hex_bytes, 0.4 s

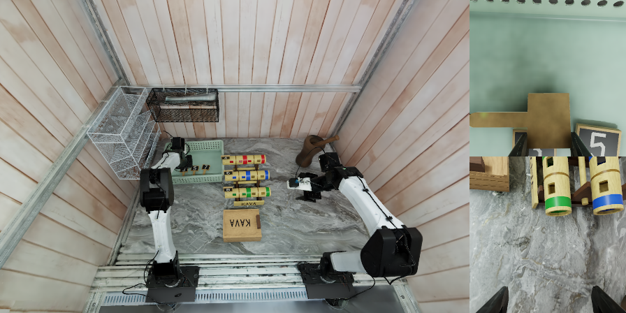R 270 733 413, -50 83 25, 2 -27 96, 71. L -280 864 653, -5 88 47, 99 0 12, 35. Camera 904, 0 77 63, 100 0 0

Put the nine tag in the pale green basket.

8008008008008008003B57D080085A800800800BF9
